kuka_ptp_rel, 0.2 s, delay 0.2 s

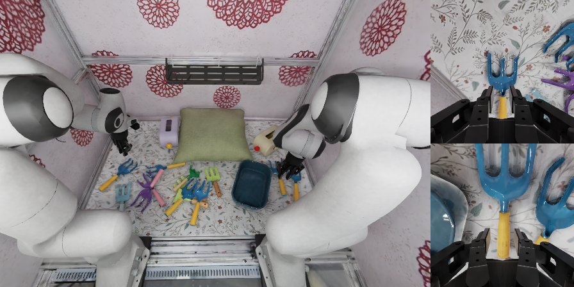R joints 7 5 -24 -156 11 144 -74, 314 -397 62, -23 16 -96, 1 -99 -17, 34. L joints 0 3 8 -143 16 139 -13, 426 401 129, -14 17 -97, -58 -81 -5, 23. Camera -129 -35 868, 63 -2 -78, -2 -100 1

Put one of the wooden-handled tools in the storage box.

R: PTP_REL {A1 1.99, A2 -1.86, A3 2.47, A4 -1.07, A5 -0.63, A6 -1.13, A7 4.17}
R: GRIP(34.5)
L: GRIP(22.4)
